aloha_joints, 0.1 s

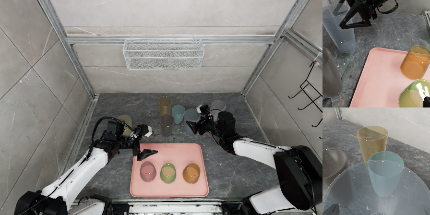R joints 17 91 39 31 -23 -7, 404 -112 164, 71 63 -33, 66 -75 -2, 81. L joints -13 70 39 -14 56 41, 253 102 193, 19 -90 -38, -98 -21 0, 92. Camera -46 64 800, 64 0 -77, 0 -100 0
[-0.230, 1.226, 0.679, -0.247, 0.984, 0.710, 1.00, 0.299, 1.581, 0.686, 0.534, -0.401, -0.130, 0.88]

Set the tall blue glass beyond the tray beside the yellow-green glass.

[-0.230, 1.226, 0.679, -0.247, 0.985, 0.710, 1.00, 0.298, 1.495, 0.665, 0.449, -0.659, -0.228, 0.43]
